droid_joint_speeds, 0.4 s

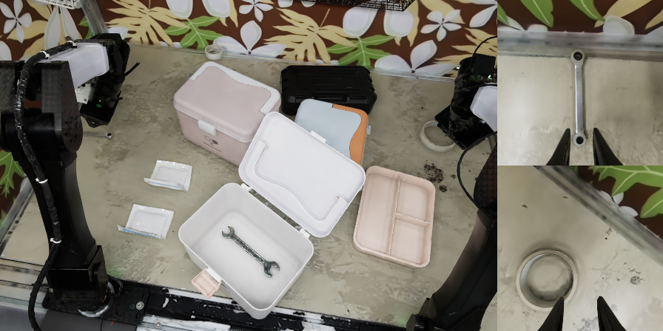R joints -9 122 94 -39 20 39, 477 -429 70, 29 -39 -87, -79 -62 1, 37. L joints 9 122 91 -56 -29 -85, 395 452 59, -3 50 -87, 100 6 0, 24. Camera -104 -12 755, 52 8 -85, 16 -99 0

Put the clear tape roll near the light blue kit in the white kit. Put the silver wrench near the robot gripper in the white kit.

[-0.02, 0.23, 0.03, 0.22, -0.01, -0.02, 0.61, 0.12, 0.06, -0.12, 0.23, 0.00, 0.13, 0.65]
